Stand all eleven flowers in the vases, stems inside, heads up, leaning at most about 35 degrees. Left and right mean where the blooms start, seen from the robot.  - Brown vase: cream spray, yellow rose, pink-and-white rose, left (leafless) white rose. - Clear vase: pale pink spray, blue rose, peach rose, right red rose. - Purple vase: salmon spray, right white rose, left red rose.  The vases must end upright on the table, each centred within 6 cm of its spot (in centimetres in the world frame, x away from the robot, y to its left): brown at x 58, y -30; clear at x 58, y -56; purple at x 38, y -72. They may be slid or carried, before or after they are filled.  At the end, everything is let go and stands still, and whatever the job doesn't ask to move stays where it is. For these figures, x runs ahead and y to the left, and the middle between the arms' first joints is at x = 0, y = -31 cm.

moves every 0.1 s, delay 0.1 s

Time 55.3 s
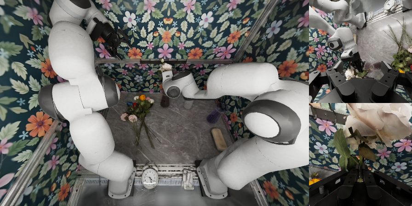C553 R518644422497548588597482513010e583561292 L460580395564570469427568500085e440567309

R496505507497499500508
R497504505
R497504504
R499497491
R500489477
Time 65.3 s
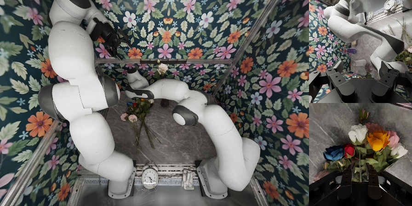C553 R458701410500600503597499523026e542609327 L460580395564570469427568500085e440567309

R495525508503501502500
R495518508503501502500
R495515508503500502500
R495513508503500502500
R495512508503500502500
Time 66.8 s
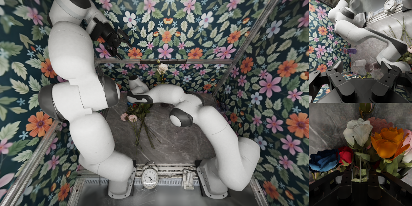C553 R457715411500600503597500523026e540617329 L460580395564570469427568500085e440567309

R497501505503500501500
R498501505503500501500
R499501504
R500501502
hold
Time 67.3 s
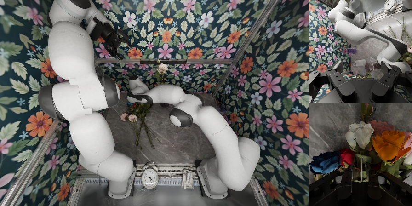C553 R456715412498600504597501523026e540618329 L460580395564570469427568500085e440567309

hold
hold
hold
hold
hold
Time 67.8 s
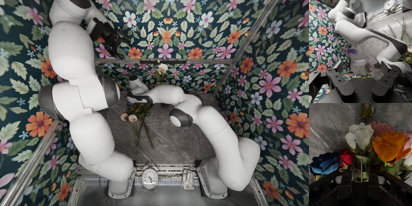C553 R456715412498600505597500523026e539618329 L460580395564570469427568500085e440567309

R502500499
R502500499
hold
hold
R501498499
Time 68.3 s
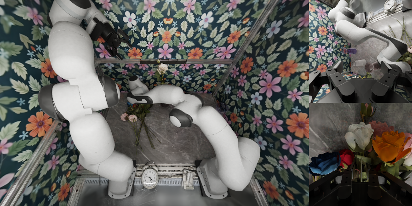C553 R456716412499600506597500523026e539618329 L460580395564570469427568500085e440567309

R501498499
R501498499
R501498499
R501498499
R501498499
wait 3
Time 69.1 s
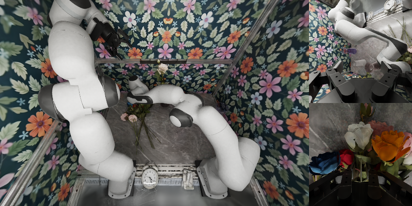C553 R456715412499600506597500523026e539617329 L460580395564570469427568500085e440567309

hold
hold
hold
R499500501500500500474
R499501501500500500474
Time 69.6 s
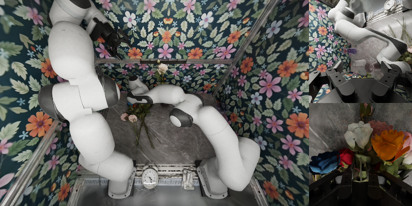C553 R456715412499600505597500523025e539617329 L460580395564570469427568500085e440567309

R499501501500500500477
R499501501500500500486
R499501501500500500495
hold
R499500501
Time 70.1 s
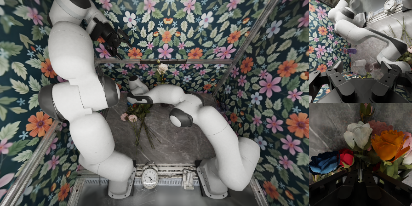C553 R456715412499600505597500523004e539616328 L460580395564570469427568500085e440567309

hold
R496488498503499501497
R493477495505498503497
R494464492508497504497
R498456487509497504497
R512446485511499503497
R526440485513501503497
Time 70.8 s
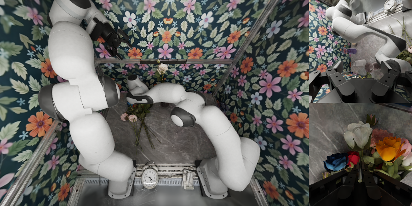C553 R452707413494599514597502526003e541609326 L460580395564570469427568500085e440567309

R540434486515503504497
R550430485516504504497
R557428483517505505497
R546449482511504503497
R546450480511504504497
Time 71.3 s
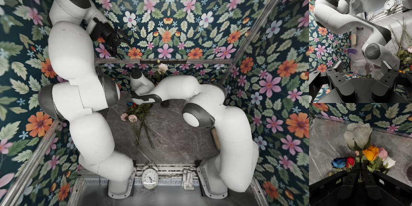C553 R461682413489593535597502523003e549587315 L460580395564570469427568500085e440567309

R544448481512504505497
R547441484515505506497
R549434484516505506497
R550430484516505507497
R550429483516505508497
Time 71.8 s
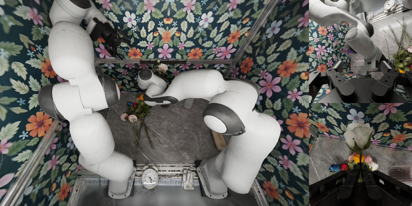C553 R475660412487583554598503518003e562571302 L460580395564570469427568500085e440567309

R550429483515505508497
R550430485516505508497
R549431488516505508497
R548432492517505509497
R548432495518505509497
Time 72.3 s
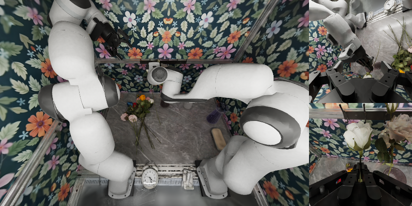C553 R491633410485566573599507514003e580561289 L460580395564570469427568500085e440567309

R549432498519506509497
R551432501519506508497
R539452500513505506497
R526473498507504503497
R513490496502503501497
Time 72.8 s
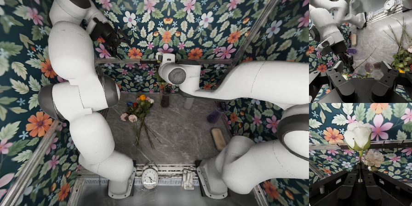C553 R506609411483546587598514512003e595558280 L460580395564570469427568500085e440567309

R506499497
R505500498500503499497
R505499500500503499497
R506498501
R505497500
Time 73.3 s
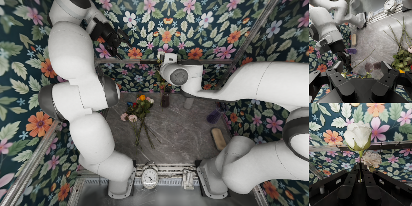C553 R507609410484545588598514511003e597558279 L460580395564570469427568500085e440567309

R504498500
R502498499
hold
hold
hold
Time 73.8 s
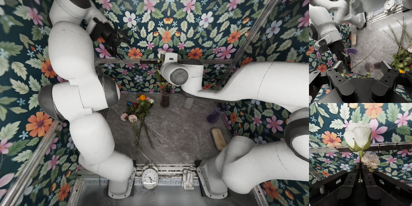C553 R508607410485545588599514510003e598558278 L460580395564570469427568500085e440567309

hold
hold
hold
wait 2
R512479503507501502497
R524459505513503504497
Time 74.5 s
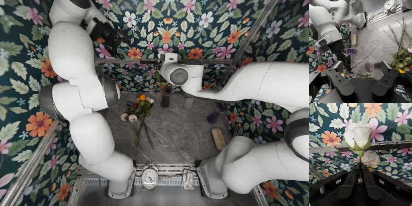C553 R508608410485545588598515509003e599558277 L460580395564570469427568500085e440567309

R536440506519505506497
R542430506521505508497
R543428505522505509497
R542430504522505509497
R536442506520505508497
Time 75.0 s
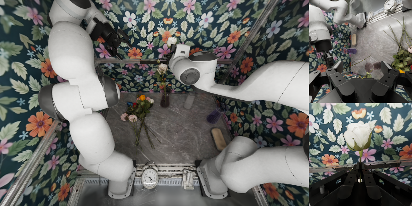C553 R522586413488524596598519507003e605559271 L460580395564570469427568500085e440567309

R530452509518504507497
R517477517512502505497
R507497524508501504497
R499518527504500502497
R495532528
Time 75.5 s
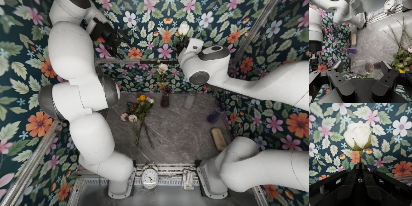C553 R532573415492506600597524506003e609559267 L460580395564570469427568500085e440567309

R493542523
R493548518
R494539512
R495540508
R496541506
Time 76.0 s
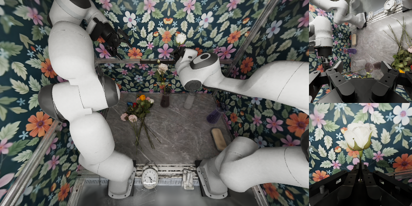C553 R532587420493505600597523506003e605559272 L460580395564570469427568500085e440567309

R497536505
R497542504
R497545505
R496544505500499502497
R496547508499499502497
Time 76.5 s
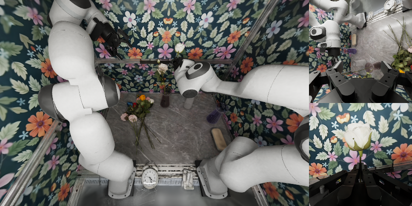C553 R533601420493505600597524505003e602558275 L460580395564570469427568500085e440567309

R496548511498498502497
R496545513497498502497
R497547517496498502497
R497547520495498502497
R496540519496498502497
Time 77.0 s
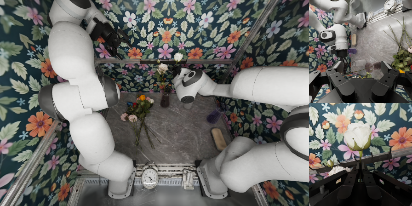C553 R534617422494510599597525504003e598558279 L460580395564570469427568500085e440567309

R494538520495498502497
R493535521495497502497
R491524519496497502519
R491516516497497501519
R491509513497496501517
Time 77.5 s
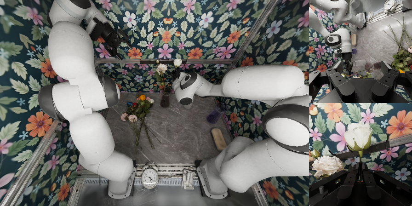C553 R535629426495514599596527501010e592559285 L460580395564570469427568500085e440567309

R491506510498496501508
R492505509498496501500
R492506508498496501500
R495503492498497501500
R497499476
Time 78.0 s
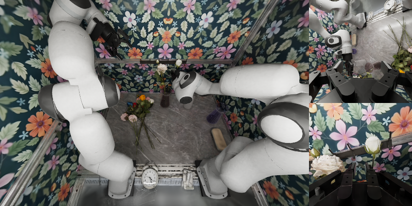C553 R534630427493515599596528503022e591559286 L460580395564570469427568500085e440567309

R500495461
R502489450500498500524
R505482442500498500524
R506477441501499499521
R508480452501500499512
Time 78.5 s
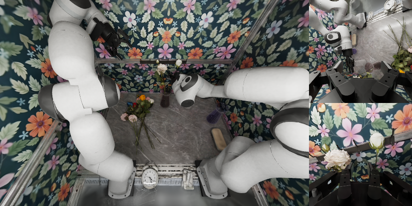C553 R530629418488517598595529507038e596558281 L460580395564570469427568500085e440567309

R504473447502498499500
R499466440502495498500
R500472449501496498500
R504480462
R509491476
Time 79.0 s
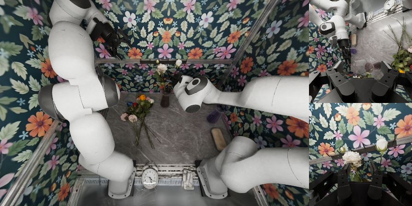C553 R527619403482516597595530513046e608559270 L460580395564570469427568500085e440567309

R510500485
R508503489
R508503490
R507501492
R506498494
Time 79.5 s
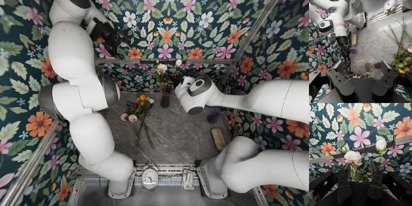C553 R528618399482517597595529513046e612560267 L460580395564570469427568500085e440567309

R505497496
R503497499
R502499501
hold
R499501502
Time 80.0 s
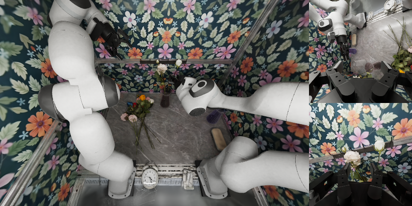C553 R530618398482517597595528513046e614561264 L460580395564570469427568500085e440567309

R499501502
R499501502
R499501502
R498501502
R498501502
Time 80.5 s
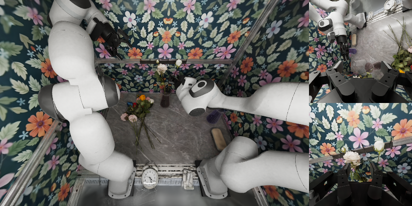C553 R530617398483516597595528512046e614561264 L460580395564570469427568500085e440567309

R498501501
R498501501
R498501501
R498500501
R498499501
R498499501
R499499501
R499499502e499500502
R498499503500501500500e497499503
R498499505499502499500e494498504
R497500508499504497500e491497506
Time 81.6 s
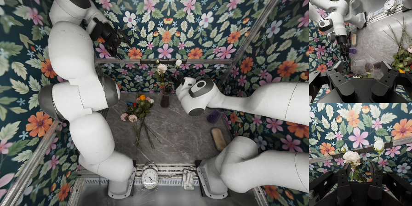C553 R530618398483517597595528512046e613560265 L460580395564570469427568500085e440567309

R496501511498505495500e488497509
R496502513497506493500e484496511
R495503515495506491500e481496513
R493505517494507490500e478496515
R493506519493507489500e476496517
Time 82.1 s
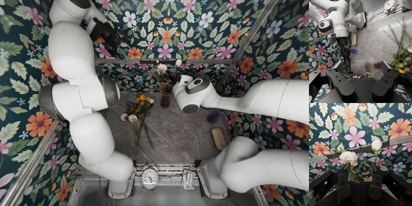C553 R529619401492521597597524503046e609559268 L460580395564570469427568500085e440567309

R492509520492508488500e473496519
R490512521490508487500e470497521
R488515520488508487500e468498523
R486519519486507486500e466499524
R484522518484506486500e464500525
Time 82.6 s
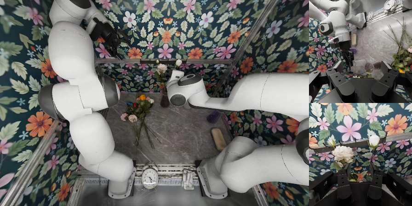C553 R526623407506534594599512490046e600558274 L460580395564570469427568500085e440567309

R482526516482505486500e463502527
R480530514481504486500e462504528
R477533512479502487500e462506529
R474537509477501488500e461508529
R471539505475499489500e461510530
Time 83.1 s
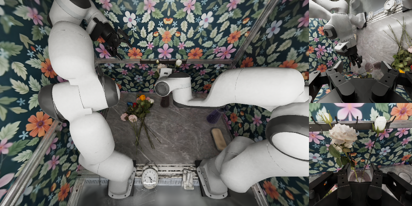C553 R519635409519555581598494482046e588559283 L460580395564570469427568500085e440567309

R469542502474497490500e462512530
R466544498473495491500e462514530
R463545495472493493500e463516530
R460545491472492495500e464517529
R457545487472490497500e466519529
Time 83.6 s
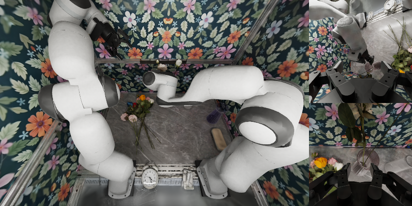C553 R507654404523579557597479490046e575563292 L460580395564570469427568500085e440567309

R455544484472489500500e467520528
R454542482472488502500e469521527
R454539481473487504500e471522527
R453536480474486506500e473523526
R453532479475486507500e475523525
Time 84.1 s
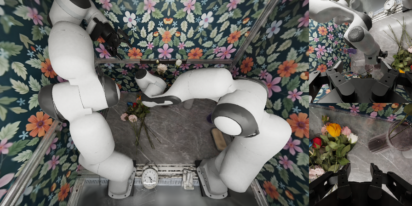C553 R490673392516595525598481509046e563570301 L460580395564570469427568500085e440567309

R453529479477486509500e477523523
R454525481478486510500e479523522
R456521482480487511500e481522520
R460517485482488512500e483521519
R463513488485489512500e486519517
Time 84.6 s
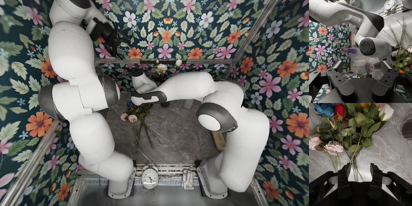C553 R473686378502600496596499527046e555577308 L460580395564570469427568500085e440567309

R467509491487490511500e489517515
R471506494490491511500e491515514
R476503497492492510500e493513512
R482500501494494508500e495510510
R489498505496495506500e497507508
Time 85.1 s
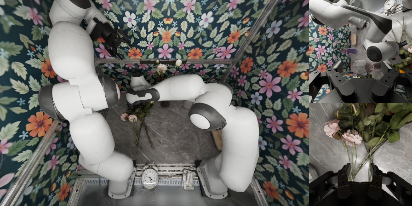C553 R462692370491597479592516535046e551582312 L460580395564570469427568500085e440567309

R494495509499497504500e499505506
R497494512500498503500
R499494512501498502500
R499494512
R500494512
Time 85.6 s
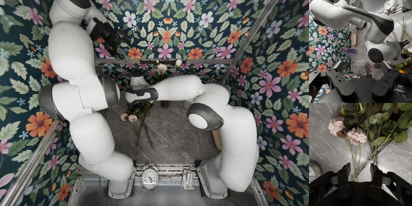C553 R459692369489596476591519536046e550584313 L460580395564570469427568500085e440567309

R500495510
R501497507
R500499503
hold
R499501499
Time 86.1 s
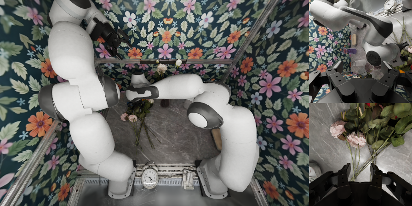C553 R460691372488596476590520538046e550584313 L460580395564570469427568500085e440567309

hold
hold
hold
hold
R498514498496499498480
R495529495493499496480
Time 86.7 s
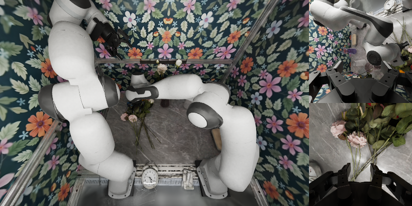C553 R459691372488596476590520538044e550585314 L460580395564570469427568500085e440567309

R493534495492498496484
R490542496490498496493
R488545496489498496500
R487538497490498497500
R487534498491499498500
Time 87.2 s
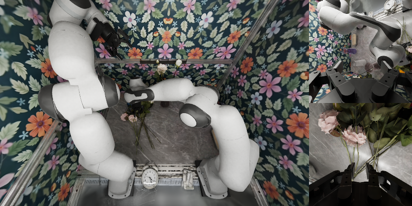C553 R459704369496594466591518538026e545594319 L460580395564570469427568500085e440567309

R488529497493499499500
R489524497494499499500
R491515498496500500500
R493512498
R495510497
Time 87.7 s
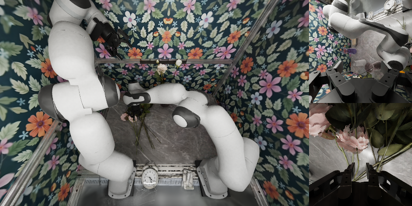C553 R456715367499591459590518538026e540605323 L460580395564570469427568500085e440567309

R496509496
R496508495
R496509496
R496509496
R496510496
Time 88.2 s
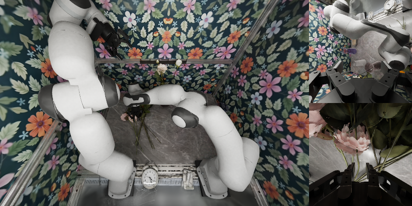C553 R456718366500590457591519538026e539607324 L460580395564570469427568500085e440567309

R496510497
R495508498
R495506500
R495504500
R494503501
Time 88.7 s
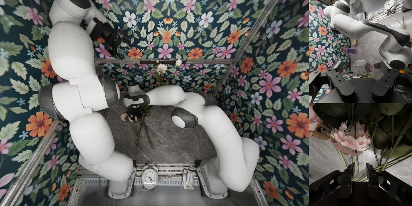C553 R456719365500590456591518538026e539608324 L460580395565570469427568500085e440567309

R494503501
R495503501
R496503500
R499502499
R500502498
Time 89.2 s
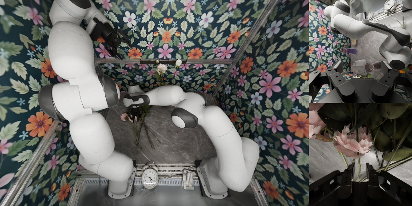C553 R455720365498590457591520538026e539608324 L460580395564570469427568500085e440567309

R501501498
R502500499
R502498500
R502498500
R502497501
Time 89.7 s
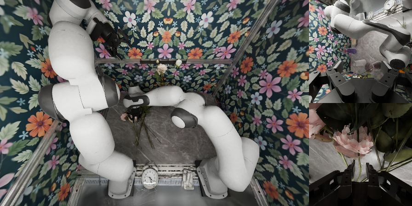C553 R455721365498591458591520538026e539608324 L460580395564570469427568500085e440567309

R502497501
R502498500
R502498500
R502498500
R502498500
R501498500
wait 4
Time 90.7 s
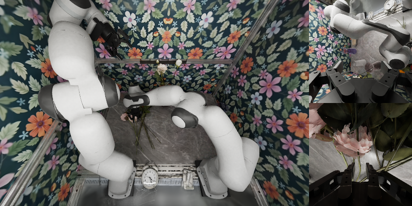C553 R455720365498591458591520538026e539608324 L460580395564570469427568500085e440567309

hold
R500501500499499500474
R500501500499499500474
R500501500499500500477
R500501500499500500486
R500501500500500499494
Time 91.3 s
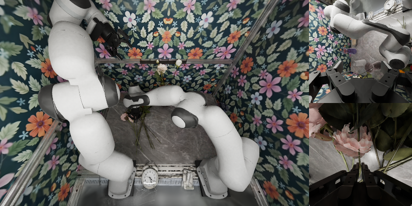C553 R455720365498591458590520538006e539607324 L460580395564570469427568500085e440567309

R500501500500500499494
R500501500500500499494
R500500500
R502493510503500500494
R503485519507500501494
R505481533508500502494
R506479543509500502494
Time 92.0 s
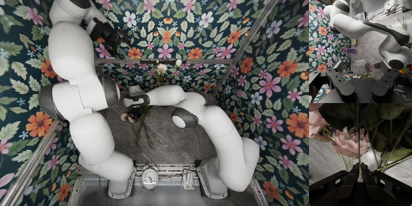C553 R456719367497591459591520538006e539607324 L460580395565570469427568500085e440567309

R505484536508500501494
R505488539507500501494
R506491541506500501494
R504494535505499500494
R505493540505500500494
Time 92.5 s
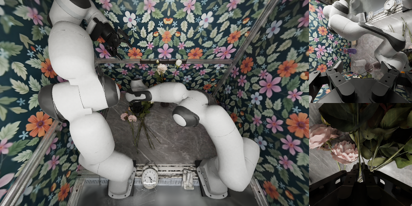C553 R458713380495594466591519537006e541606325 L460580395565570469427568500085e440567309

R506494543505500500494
R504496536504500500494
R510487531506500499494
R515477527508501498494
R524459518512502496494
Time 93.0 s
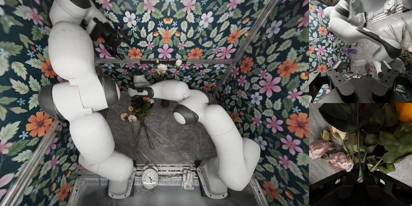C553 R461710392493595471591518536006e543606327 L460580395565570469427568500085e440567309

R531442509515504496494
R538430500518506495494
R542424491520507495494
R546424485520507495494
R548426482520507495494
